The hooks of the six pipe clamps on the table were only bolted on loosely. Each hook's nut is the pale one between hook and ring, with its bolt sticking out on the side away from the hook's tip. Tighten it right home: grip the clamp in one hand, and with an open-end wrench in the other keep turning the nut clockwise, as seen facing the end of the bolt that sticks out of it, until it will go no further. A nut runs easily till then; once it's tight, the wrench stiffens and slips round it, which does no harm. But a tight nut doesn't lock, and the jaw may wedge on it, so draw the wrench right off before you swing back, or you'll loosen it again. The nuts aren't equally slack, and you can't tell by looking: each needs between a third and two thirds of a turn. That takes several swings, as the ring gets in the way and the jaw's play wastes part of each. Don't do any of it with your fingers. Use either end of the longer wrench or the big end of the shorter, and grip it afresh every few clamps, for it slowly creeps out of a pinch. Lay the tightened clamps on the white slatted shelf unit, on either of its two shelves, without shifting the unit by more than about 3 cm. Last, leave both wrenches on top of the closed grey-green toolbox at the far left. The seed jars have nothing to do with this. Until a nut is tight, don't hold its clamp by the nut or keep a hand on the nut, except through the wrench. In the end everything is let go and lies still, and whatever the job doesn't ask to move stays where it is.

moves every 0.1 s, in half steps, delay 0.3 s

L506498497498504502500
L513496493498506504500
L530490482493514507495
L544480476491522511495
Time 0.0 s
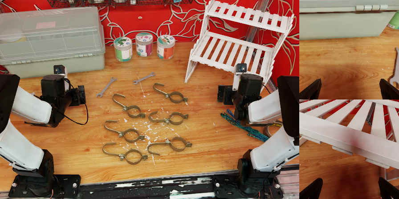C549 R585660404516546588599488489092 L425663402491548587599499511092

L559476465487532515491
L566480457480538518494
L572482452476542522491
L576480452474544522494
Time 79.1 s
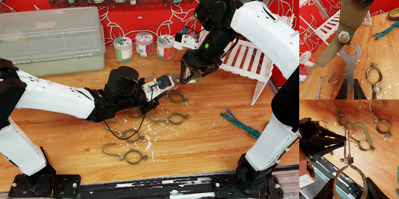C549 R531622374462592495576534556050 L515640379574538555539543418010

L506482504508504503490
L506484504506502500490
L506482504
L506482504
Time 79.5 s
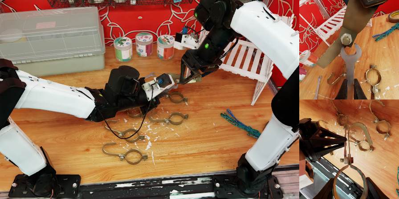C549 R531622374462592495576534556050 L515639379574538555540541418010

L506482504
L506484504
L504490502
L502492502
hold
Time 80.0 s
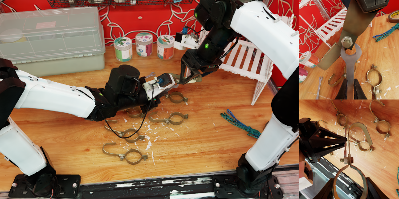C549 R531622374462592495576534556050 L516638379575537555539543419010

hold
hold
hold
L502496498496498498490
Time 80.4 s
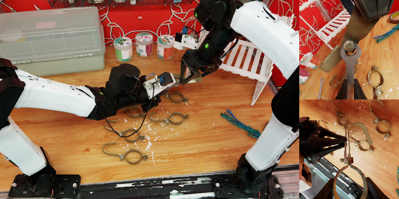C549 R531622374462592495576534556050 L516637380575536556539544419010

L504494498494498496490
L506492497493496493490
L506490495491496493490
L504492498496498498490
L502492500502502502490
L498492504511506507490
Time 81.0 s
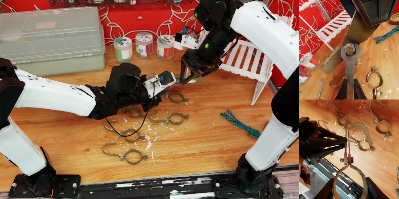C549 R531622374462592495576534556050 L517637380575536556540542419010

L495490508519508512490
L495486510529514518490
L495484512534518523490
L495480514540520527490
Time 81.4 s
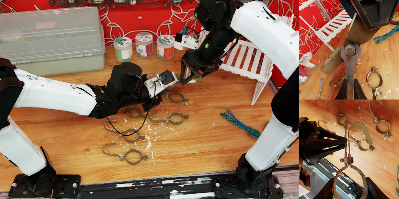C549 R531622373463593495576534555050 L517636380574537556539544419010

L495480514542522530490
L495478514544524532490
L497476512544524532490
L499476510546526532490
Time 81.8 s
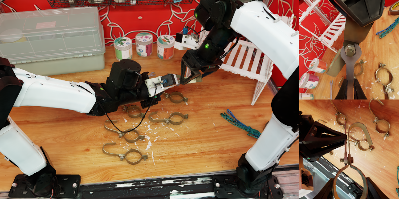C549 R531622373463593495576533555050 L516635382574537556528560425010

L499476508546526532490
L502478504538522527490
L502482500532520523490
L502488496521514514490
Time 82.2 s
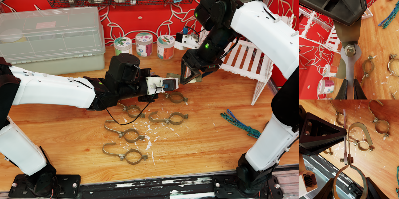C549 R531622374463593496576533555050 L515632385573537557510577437010

L502492494511512507490
L503496492504508504491
L503496492502508502491
L503498492500506500491
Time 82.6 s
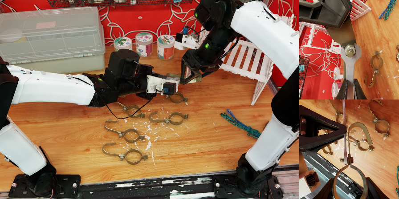C549 R531622374463593495576533555050 L515630386573536557497586449010

L503498492500506500491
L503498492
L503500492
L503500492
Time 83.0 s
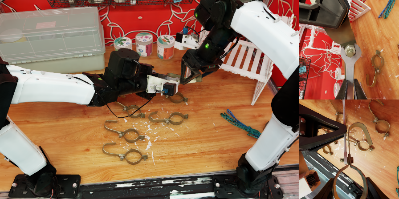C549 R531622374463593495576534555050 L515630387573536557495587451010

L502500494
hold
hold
hold
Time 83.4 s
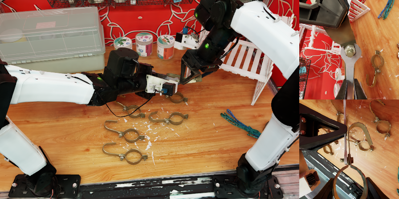C549 R531622373462592495576534555050 L515629386574537557494587451010

L500498498506504504491
L502494500511506509491
L502488504523512516491
R502500504 L503482506532516525490
R502500504 L505480506538520529490
R502500504 L505478506542520531490
